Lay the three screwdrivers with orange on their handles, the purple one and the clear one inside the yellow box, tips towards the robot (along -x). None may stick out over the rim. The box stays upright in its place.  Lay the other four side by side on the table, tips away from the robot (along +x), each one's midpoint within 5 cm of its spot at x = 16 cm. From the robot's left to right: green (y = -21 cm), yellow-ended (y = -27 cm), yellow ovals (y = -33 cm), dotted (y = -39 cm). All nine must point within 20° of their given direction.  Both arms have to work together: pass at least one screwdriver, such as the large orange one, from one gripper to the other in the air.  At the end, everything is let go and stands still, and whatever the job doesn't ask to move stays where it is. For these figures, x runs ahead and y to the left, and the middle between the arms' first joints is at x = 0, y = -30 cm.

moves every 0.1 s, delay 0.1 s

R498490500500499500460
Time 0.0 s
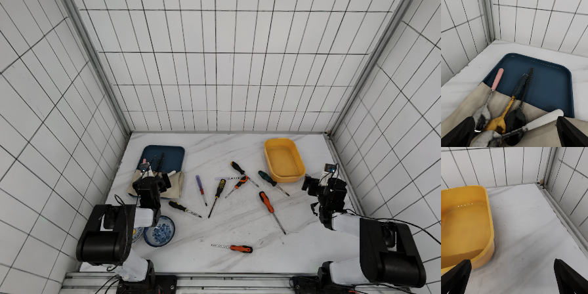C549 R603695380518539590598501480093 L423700384473534590595495531092

R496479500499499500460
R482472501498496502467
R469466505499493503487
R464475504497492503493
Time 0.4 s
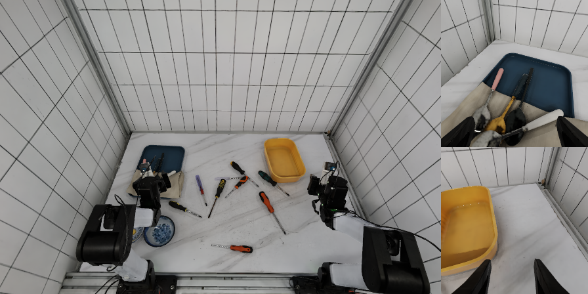C549 R600691379515540590598501483045 L423700384473534590595495531092

R462491501493492504500
R462500499492493504500
R459501500492492504500
R470497501495495503500
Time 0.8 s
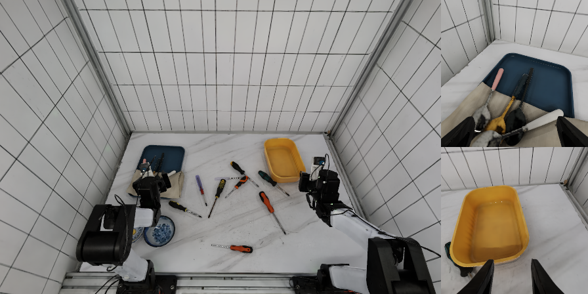C549 R586688380503546589600503495041 L423700384473534590595495531092

R470497503496496503500
R467500504495496502500
R459503504494494503500
R470501504495496502500
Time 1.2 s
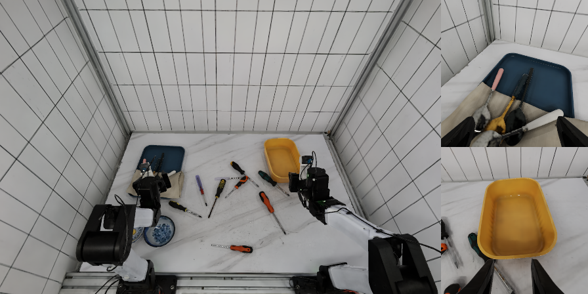C549 R574689380494551586600506503041 L423700384473534590595495531092

R471501504495497502500
R468501505495497502500
R459502505495495502500
R469500504496496501500
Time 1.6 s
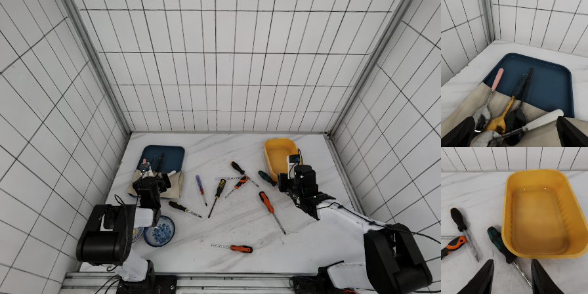C549 R562692380487557581599507511041 L423700384473534590595495531092

R470500504496497501500
R467500505495497501500
R458502505495496501500
R468501504496497501500
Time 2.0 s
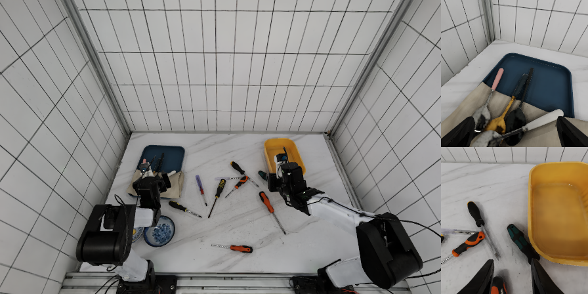C549 R551693381481561577598509518041 L423700384473534590595495531092

R470502503496498500500
R468502504495498499500
R458503505495497499500
R467502504496498500500
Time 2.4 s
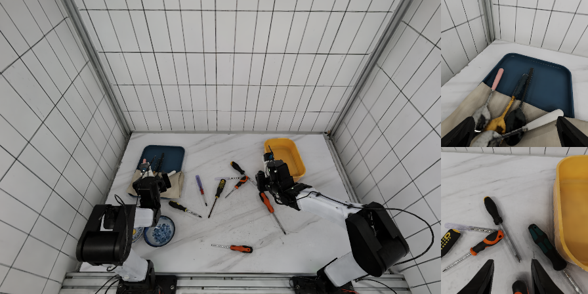C549 R539695381476565572597509523041 L423700384473534590595495531092

R470504503495499499500
R469504503495500499500
R459504504494498498500
R467503502495499499500
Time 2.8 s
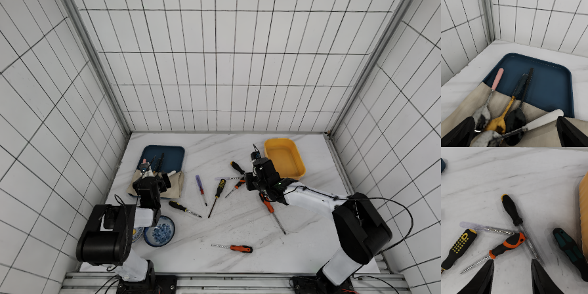C549 R527697382474569567596510527041 L423700384473534590595495531092

R469505502495500498500
R469506502495500497500
R460507503495499497500
R468506501495500497500
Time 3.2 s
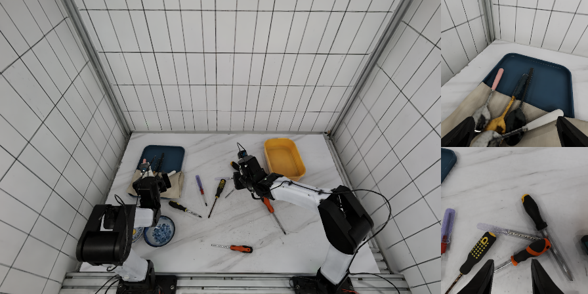C549 R515699382472573563595510531041 L423700384473534590595495531092

R470507501495500497500
R470507501495501496500
R462508502495501496500
R470508500495501496500
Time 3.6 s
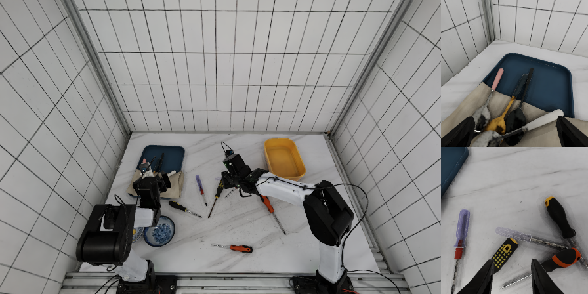C549 R503700383471576559594510533041 L423700384473534590595495531092

R471509499495501496500
R471510500495502495500
R463510502495501495500
R471510498496501495500
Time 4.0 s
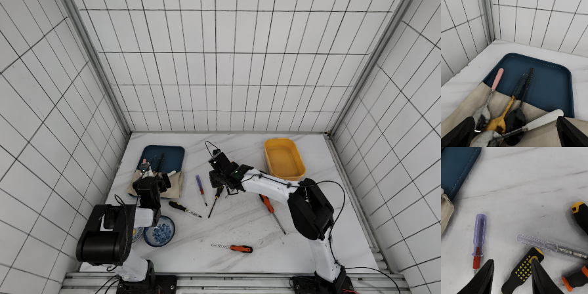C549 R491702384472578555593510534041 L423700384473534590595495531092

R476511496495501494500
R482510497495502494500
R481508501496503494500
R484510498497503494500
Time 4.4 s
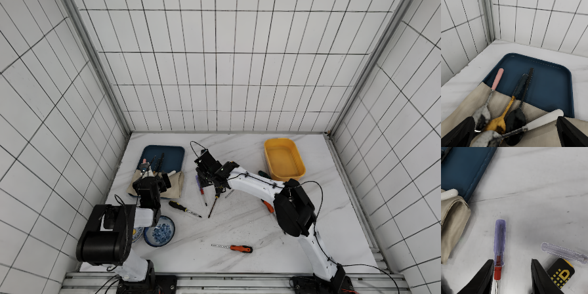C549 R480703384472581552593509536041 L423700384473534590595495531092

R488511496497502494500
R494511496497502495500
R496509498498502495500
R496507499498502496500
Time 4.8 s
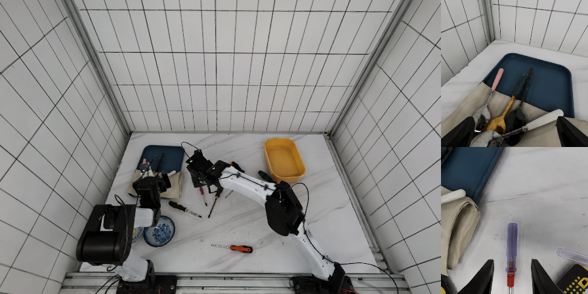C549 R475705384474583550593508535041 L423700384473534590595495531092

R494506500499502496500
R493507498499502496500
R494508497499502496500
R496508497498502496500
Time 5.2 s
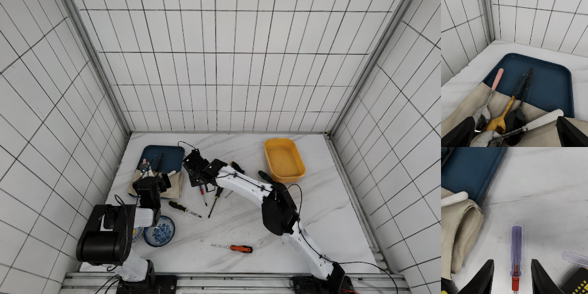C549 R472705385475583549593507535041 L423700384473534590595495531092

R499507498499502496500
R502506499499502497500
R503506498499502497500
R502506498500502497500
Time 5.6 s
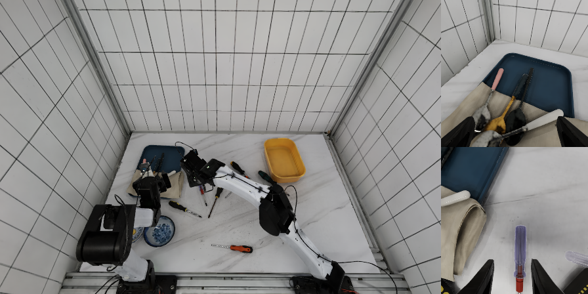C549 R471706384476584548593506535041 L423700384473534590595495531092

R502505499
R501505499
R501504499
R501503500
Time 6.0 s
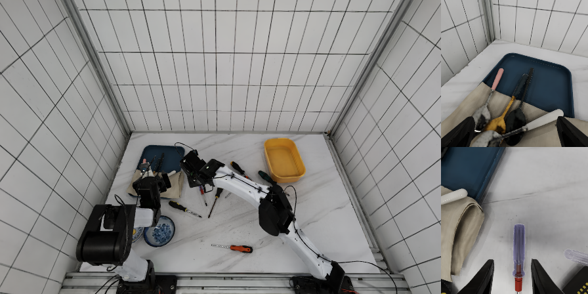C549 R472706384478585548594505534041 L423700384473534590595495531092

hold
hold
hold
hold
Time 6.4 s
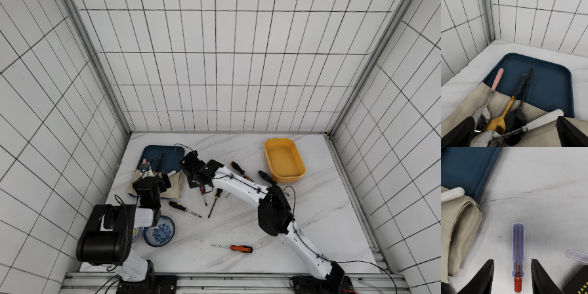C549 R472707384479585549594504533041 L423700384473534590595495531092

hold
R499510506501500500500 L504500492497502501460
R498521513503500499500 L507500484494504502460
R497520512 L512500471490508504473
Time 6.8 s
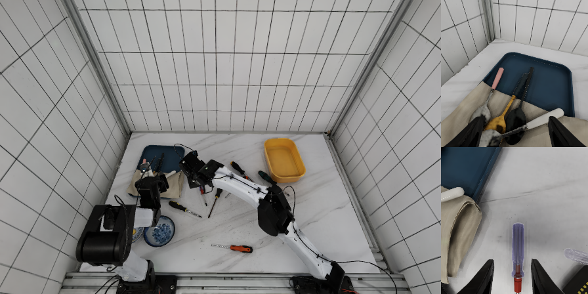C549 R472708384480585549594503533041 L423700383473535590595495531063

R498513510 L517501462486511506493
R498501508 L516507468487510506500
R498492508503499503500 L517513466484511506500
R498491508503499503500 L518519461480512507500
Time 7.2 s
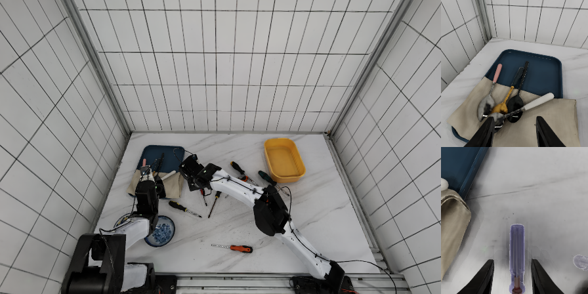C549 R472714385482585549594501533041 L426695375478539589597501524047

R498492506503499502500 L517517460481512506500
R499493504 L520514459482514507500
R500495502 L522519456480516507500
R501496502 L520522461481514507500
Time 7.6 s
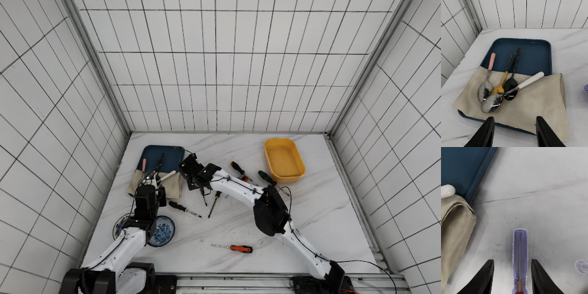C549 R470713386480584551594502534041 L431695365486548586599508512047

R503506500499500499500 L522521460481516507500
R504516499498501497500 L525522459480518508500
R504516498498501497500 L520517468484515506500
R503522497497500497500 L522512470486517506500
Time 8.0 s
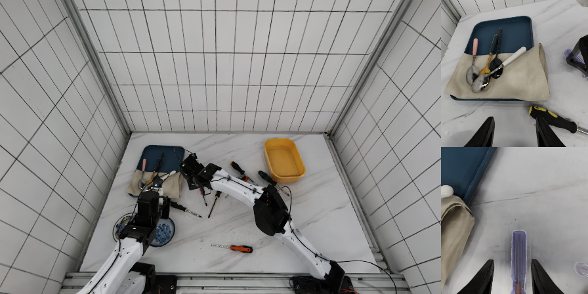C549 R471714386480584551594502534041 L439699354496560580599515494047

R504529496496500496500 L525508471486519506500
R504529496496500496494 L533504470487523506500
R504527496496500496494 L536500471489525506500
R504524496496500496500 L535501472489525506500
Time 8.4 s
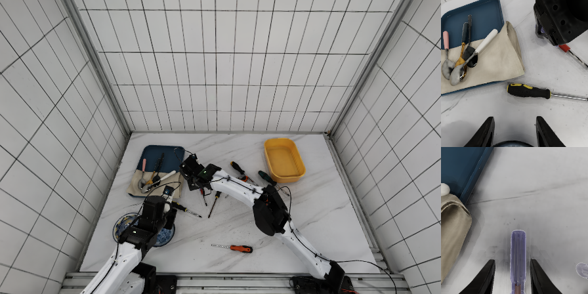C549 R471715386481584550594501534038 L448702346508570571594518472047

R503521496497500497500 L534503472489525507500
R502519496497500497464 L534502475491525507500
R502519496497500497464 L535502477492525507500
R502518496497500497484 L535502478492525506500
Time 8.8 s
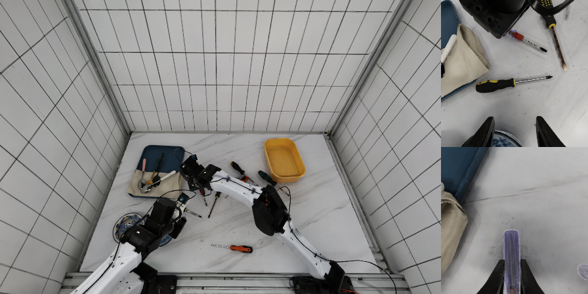C549 R471716387481584550594501534017 L459702338521577560582519447047

R502517496497500497485 L536501480493524506500
R503518495496500497488 L536500482494524505500
R504518494496500497488 L537499484494523505500
R503507494497500498488 L536499485495522505500
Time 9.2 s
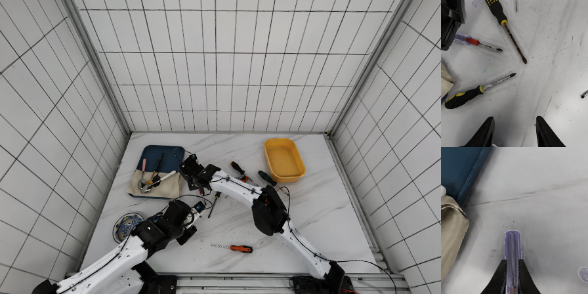C549 R470716387481584551594501533013 L471705331530583547564519426047

R502496495498499500490 L537498486496521504500
R510484500499500501490 L535498487496519504500
R517472504501501503490 L533497489497518503500
R519466505501501504490 L527496492498514502500
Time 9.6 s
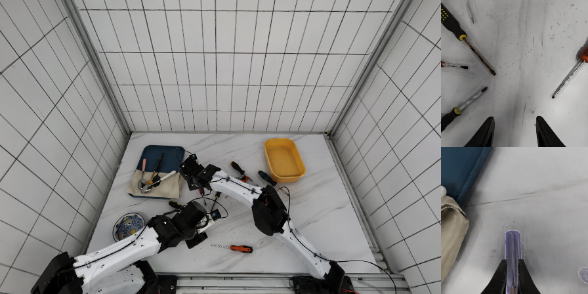C549 R471716387480583552594502533012 L482707326533588534545517412047

R529461512502502503490 L523497493498512502500
R535457518503502504490 L523497493498511501500
R539453521504503505490 L525497493498512501500
R528452519505502506490 L520497494499509501500
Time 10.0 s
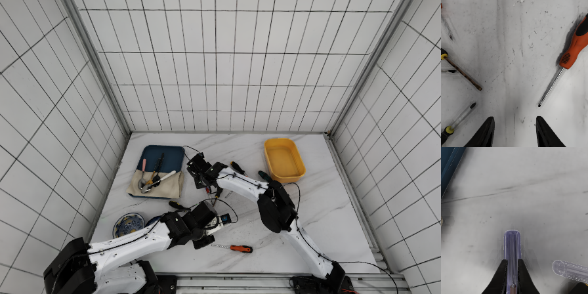C549 R481716389483585549595501531006 L489707324533590527534516407047

R525451520507502507500 L520497495499509501500
R522444521509501508500 L521497494499509501500
R525438521510500509500 L524497494498510501500
R500500500500500500500 L500500500500500500500
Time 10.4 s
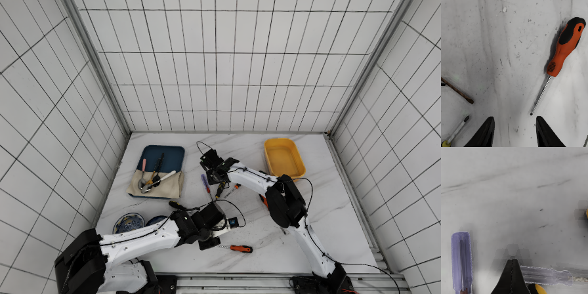C549 R494717393489587547596498526000 L495708322533591523525515404047

R500500500 L500500500500500500500
R494501498 L497500499
R496489496
R495482498502499502500
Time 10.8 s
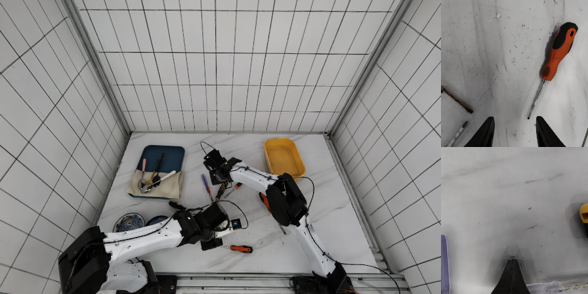C549 R497720394491588546597497526000 L496708322534591522523515404047

R495482498502499502500
R495482498502499502500
R494466500504499505500
R493450502507499507500
R492436502509500509500
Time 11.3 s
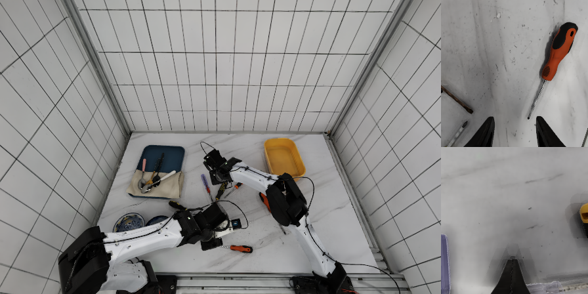C549 R497720394491588546597497526000 L496708322534591522523515404047

R491422505511500511500
R491430507511500511540
R486442503509499510540
R481454499508498508536
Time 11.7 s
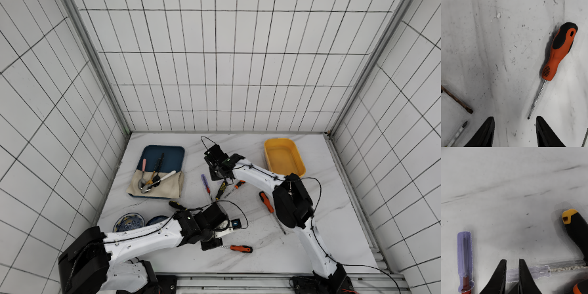C549 R496709394487586550597500526026 L496708322534591522523515404047

R468464493507495508511
R457466490507494508506
R455469492507494508500
R458485493504495506500
